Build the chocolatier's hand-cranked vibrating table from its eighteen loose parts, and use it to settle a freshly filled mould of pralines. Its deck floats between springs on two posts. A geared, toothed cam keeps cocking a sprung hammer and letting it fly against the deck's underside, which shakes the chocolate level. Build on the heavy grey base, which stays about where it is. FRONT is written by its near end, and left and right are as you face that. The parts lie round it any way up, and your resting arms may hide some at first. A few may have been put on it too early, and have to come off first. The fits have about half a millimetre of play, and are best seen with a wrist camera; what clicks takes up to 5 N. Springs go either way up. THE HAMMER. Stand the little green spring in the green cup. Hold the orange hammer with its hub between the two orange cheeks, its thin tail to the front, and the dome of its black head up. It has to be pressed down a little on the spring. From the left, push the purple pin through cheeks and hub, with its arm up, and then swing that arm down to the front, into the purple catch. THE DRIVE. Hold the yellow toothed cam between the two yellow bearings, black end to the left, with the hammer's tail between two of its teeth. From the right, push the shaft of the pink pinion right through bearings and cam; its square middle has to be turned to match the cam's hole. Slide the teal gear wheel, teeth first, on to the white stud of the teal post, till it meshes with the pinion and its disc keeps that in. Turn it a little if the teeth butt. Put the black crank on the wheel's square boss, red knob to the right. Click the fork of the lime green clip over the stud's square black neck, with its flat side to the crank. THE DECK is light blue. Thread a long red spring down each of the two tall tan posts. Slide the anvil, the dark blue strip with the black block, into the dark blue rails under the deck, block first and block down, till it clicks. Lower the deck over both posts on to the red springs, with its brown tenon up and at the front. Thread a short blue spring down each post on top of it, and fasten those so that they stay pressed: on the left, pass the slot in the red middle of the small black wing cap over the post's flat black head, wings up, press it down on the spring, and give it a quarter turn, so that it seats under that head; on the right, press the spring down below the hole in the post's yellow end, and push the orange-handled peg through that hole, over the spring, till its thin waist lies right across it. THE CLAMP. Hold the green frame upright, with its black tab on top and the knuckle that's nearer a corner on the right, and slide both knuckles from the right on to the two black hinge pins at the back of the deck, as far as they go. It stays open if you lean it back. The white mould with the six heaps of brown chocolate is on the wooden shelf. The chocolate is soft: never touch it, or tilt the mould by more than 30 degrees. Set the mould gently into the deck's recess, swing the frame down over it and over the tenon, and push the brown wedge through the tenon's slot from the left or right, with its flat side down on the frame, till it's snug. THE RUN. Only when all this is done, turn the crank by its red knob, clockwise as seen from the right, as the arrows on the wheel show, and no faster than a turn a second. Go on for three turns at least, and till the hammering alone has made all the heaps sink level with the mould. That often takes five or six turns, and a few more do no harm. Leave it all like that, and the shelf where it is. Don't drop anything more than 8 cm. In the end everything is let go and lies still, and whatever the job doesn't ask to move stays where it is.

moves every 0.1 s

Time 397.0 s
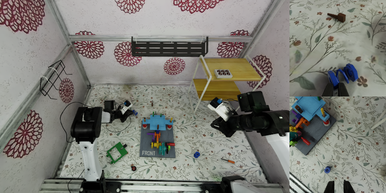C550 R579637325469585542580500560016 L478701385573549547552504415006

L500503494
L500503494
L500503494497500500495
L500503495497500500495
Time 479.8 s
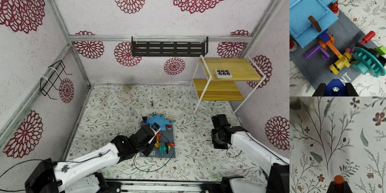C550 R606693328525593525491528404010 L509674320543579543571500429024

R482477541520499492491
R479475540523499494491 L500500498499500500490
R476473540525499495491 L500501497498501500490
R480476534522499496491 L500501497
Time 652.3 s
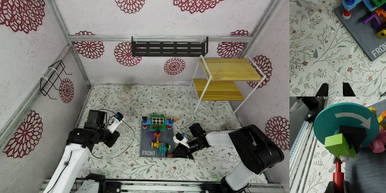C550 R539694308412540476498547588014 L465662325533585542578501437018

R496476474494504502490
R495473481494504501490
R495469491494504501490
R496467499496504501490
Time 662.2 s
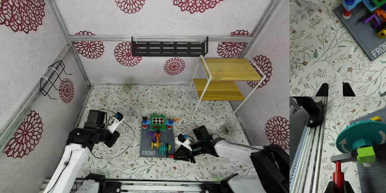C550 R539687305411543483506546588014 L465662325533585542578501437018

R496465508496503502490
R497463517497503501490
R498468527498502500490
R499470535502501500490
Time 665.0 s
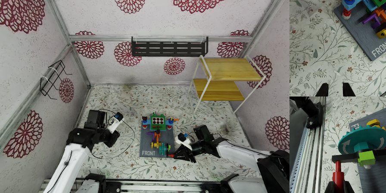C550 R539684305412545485509547588014 L465662325533585542578501437018

R498465526498502501490
R498468534501502501490
R500477542504501500490
R501486547506500499490
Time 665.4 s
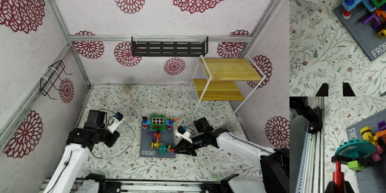C550 R539678311413547482512554583014 L465662325533585542578501437018

R502498548507498499490
R503507550510497498490
R503518541509495497490
R503523532508494498490
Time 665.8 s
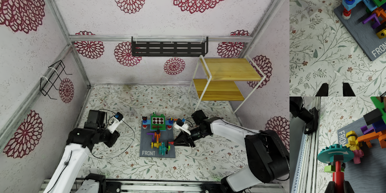C550 R540680321415548479511554583014 L465662325533585542578501437018

R503521527509496497490
R502520515506496500490
R501520509505497500490
R501523507503497500490
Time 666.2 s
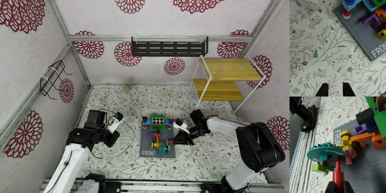C550 R540684323414546477506553585014 L465662325533585542578501437018

R501523506503498499490
R501523504503499498490
R501518501503499499490
R501517498502499500490
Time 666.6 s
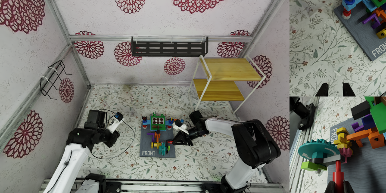C550 R540687324414546478505550586014 L465662325533585542578501437018

R500517496
R500518494499499500490
R499518493
R499517493497499498490
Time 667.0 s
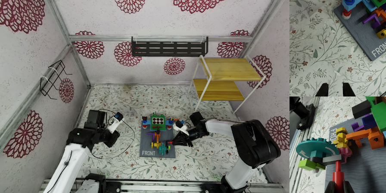C550 R540688324413544480503548588014 L465662325533585542578501437018

R499516493496499497490
R499515493496499497490
R500515493496499497490
R499514493495499497490
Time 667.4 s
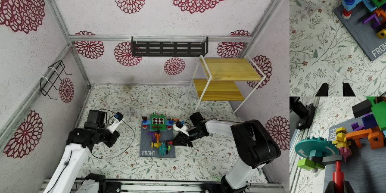C550 R540689324412544480503547588014 L465662325533585542578501437018

R499514493495499497490
R500514493495499497490
R500514494495499497490
R503521492494497494490
R506528490493495492490
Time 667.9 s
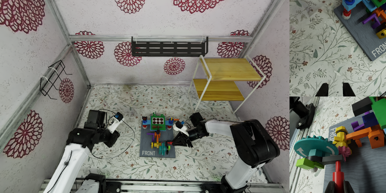C550 R540690323413544479503548588014 L465662325533585542578501437018

R504531481493494494490
R502529473494493497490
R502524463495495499490
R501522452493495500490
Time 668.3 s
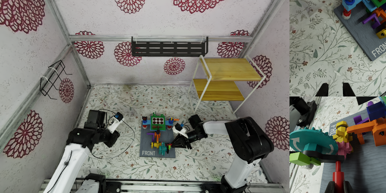C550 R539693322412541478499545589014 L465662325533585542578501437018

R500513444491497499490
R499507436488496499490
R497497432485497500490
R495476446486499506490
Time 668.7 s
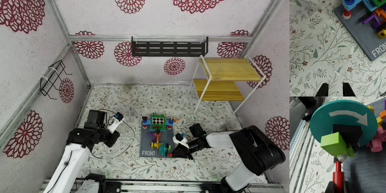C550 R539695308412542478499546589014 L465662325533585542578501437018

R496469472492503504490
R495467482493504503490
R495465493494504503490
R496463501495504503490
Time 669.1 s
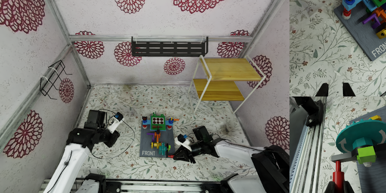C550 R539687304412544484507546588014 L465662325533585542578501437018

R497463511496503503490
R497460521497503502490
R498463529498502502490
R499469538502502501490
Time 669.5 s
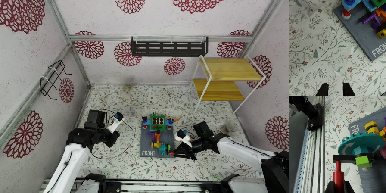C550 R539680307413547483512552585014 L465662325533585542578501437018

R500478546505501501490
R501491547507499499490
R502501549509498499490
R502511544509496498490
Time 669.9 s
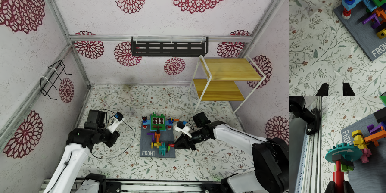C550 R540678317414548481513555583014 L465662325533585542578501437018

R503521540509495498490
R503527531507494498490
R503532522506493499490
R503534513505493499490
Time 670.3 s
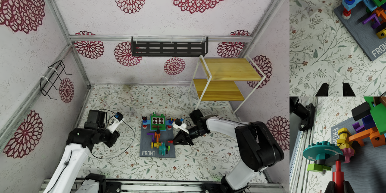C550 R540686324416548477508554584014 L465662325533585542578501437018

R503535502504493500490
R502535493502493500490
R502536483501494500490
R503539473499495499490
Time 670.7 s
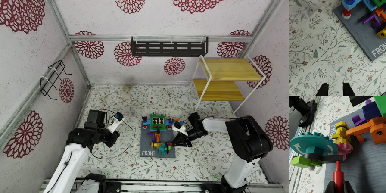C550 R540692323414544474501552586014 L465662325533585542578501437018

R502528465498496501490
R501521456496496500490
R501510452493498501490
R499497456494500503490
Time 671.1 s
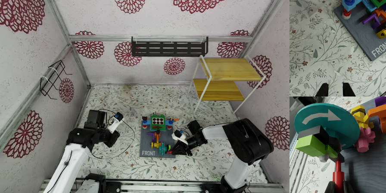C550 R539697313413541472497550586014 L465662325533585542578501437018

R498487464496502502490
R497482470497504502490
R496474473495504503490
R495471482495504502490
